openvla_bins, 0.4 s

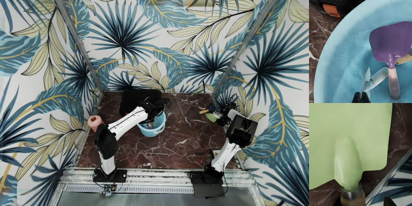R 565 161 996, 20 40 89, 70 -70 16, 44. L -78 115 807, -30 26 92, 94 -7 32, 3. Camera 886, 3 -62 -78

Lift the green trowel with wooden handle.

128 128 128 128 128 128 0 128 128 128 127 127 128 61
